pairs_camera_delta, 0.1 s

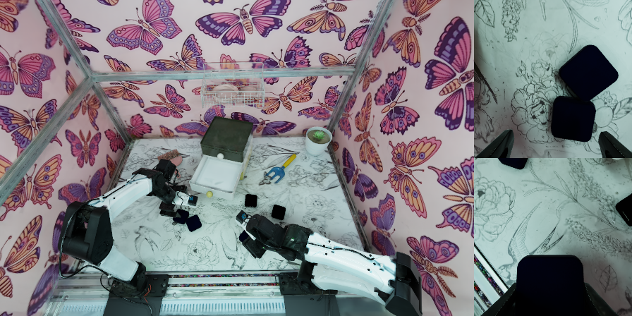R 49 291 767, -40 27 87, 65 -59 48, 59. L -233 204 889, 31 58 76, -22 82 -54, 78. Camera 895, -2 -63 -78

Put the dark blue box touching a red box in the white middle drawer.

R: position x=-2 y=-14 z=-9 rotation rx=+1.2 ry=+1.7 rz=+3.6 grip=-4 | L: position x=-5 y=+23 z=+7 rotation rx=-3.5 ry=+0.5 rz=+4.4 grip=+1
